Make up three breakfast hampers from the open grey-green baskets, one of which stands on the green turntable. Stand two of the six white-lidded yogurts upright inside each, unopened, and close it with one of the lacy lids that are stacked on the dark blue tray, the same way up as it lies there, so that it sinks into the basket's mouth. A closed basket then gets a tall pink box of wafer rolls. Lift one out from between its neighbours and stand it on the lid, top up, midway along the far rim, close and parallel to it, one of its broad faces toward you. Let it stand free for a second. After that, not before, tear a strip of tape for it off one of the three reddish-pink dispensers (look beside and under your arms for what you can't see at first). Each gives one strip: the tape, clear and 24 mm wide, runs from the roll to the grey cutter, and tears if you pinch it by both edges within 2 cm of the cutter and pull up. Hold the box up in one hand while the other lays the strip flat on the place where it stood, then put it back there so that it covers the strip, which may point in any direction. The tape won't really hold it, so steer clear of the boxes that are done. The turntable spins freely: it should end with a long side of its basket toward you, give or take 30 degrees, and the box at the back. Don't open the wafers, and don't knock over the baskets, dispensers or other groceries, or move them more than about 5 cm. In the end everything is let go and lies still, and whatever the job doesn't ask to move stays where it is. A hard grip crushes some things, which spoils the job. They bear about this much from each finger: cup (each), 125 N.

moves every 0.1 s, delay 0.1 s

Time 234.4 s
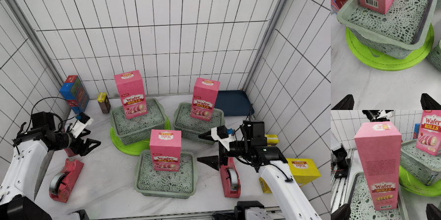C549 R536644333404523514514499599092 L424660348549569553576496436079

L456508513488471511500
L455510513487471510500
L455513512486470509494
L455515511486470508494
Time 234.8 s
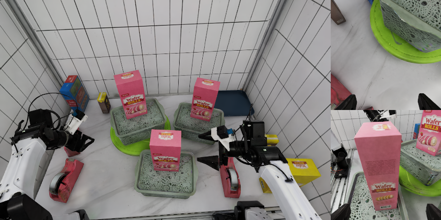C549 R536644333404523514514499599092 L415662350529578555590497456073

L455514509485470507500
L455512510486470507500
L455512508485470506493
L457514505484470505493
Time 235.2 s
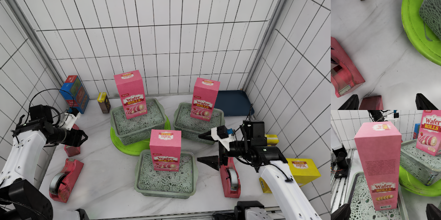C549 R536644333404523514514499599092 L406665353514585550597497477069

L457515503483470504500
L458516502483470503500
L469511498487477503500
L472511497488479502493
